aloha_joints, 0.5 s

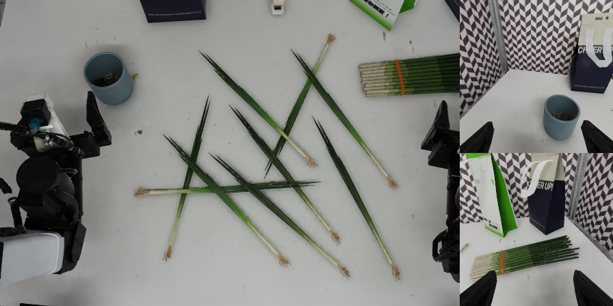R joints 3 87 13 66 13 4, 367 -324 127, 97 -18 -16, -19 -98 -2, 75. L joints -3 86 12 69 -14 -2, 364 330 143, 98 20 -9, 20 -98 2, 94. Camera 12 -1 876, 35 7 -93, 4 -100 -6
[-0.055, 1.495, 0.208, 1.208, -0.251, -0.037, 1.00, 0.046, 1.523, 0.219, 1.159, 0.233, 0.064, 0.80]

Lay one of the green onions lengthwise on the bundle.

[-0.055, 1.495, 0.208, 1.208, -0.251, -0.037, 1.00, 0.134, 0.991, 0.350, -0.029, 0.063, 0.080, 0.31]
